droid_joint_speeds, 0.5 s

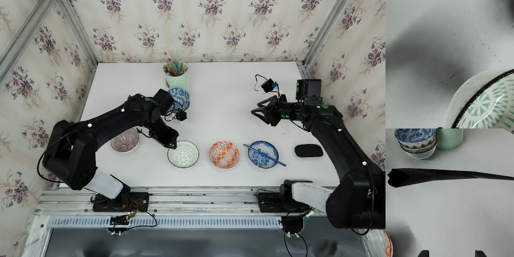R joints -2 65 48 -32 -39 -35, 293 -200 188, 52 62 -58, 76 -65 -1, 37. L joints -32 85 58 -57 22 7, 191 114 91, -11 -35 -93, -62 -71 34, 6. Camera -179 29 818, 52 1 -85, 0 -100 -1

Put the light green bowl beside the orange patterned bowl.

[0.00, 0.00, 0.00, 0.00, 0.00, 0.00, 0.59, -0.03, 0.07, -0.08, 0.17, -0.01, -0.03, 1.00]
